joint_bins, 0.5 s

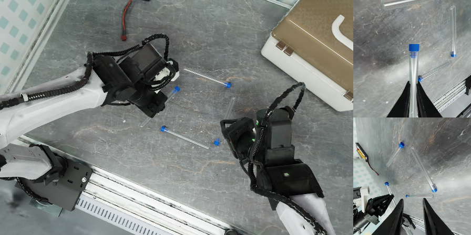R joints 30 81 50 -27 -16 69, 278 -97 109, 30 47 -83, -49 -67 -56, 34. L joints -30 95 60 -40 17 -13, 272 98 71, 6 -37 -93, -31 -89 34, 13. Camera 155 -5 751, 15 7 -99, 39 -92 0

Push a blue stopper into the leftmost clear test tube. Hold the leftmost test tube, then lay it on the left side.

99 148 161 72 143 93 94 124 154 153 122 92 99 0
